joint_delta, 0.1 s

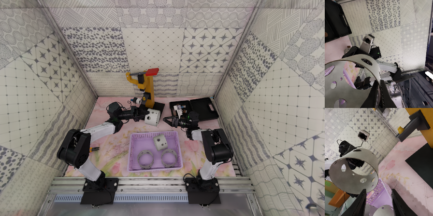R joints 10 99 41 56 -66 44, 352 -86 196, 25 97 -2, 66 -18 -73, 44. L joints -19 96 54 49 66 -85, 340 28 284, 8 -99 7, -19 6 98, 5. Camera -118 -60 895, 63 -1 -78, 0 -100 1

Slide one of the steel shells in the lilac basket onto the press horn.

R500501500519502504499 L500500500500500500495
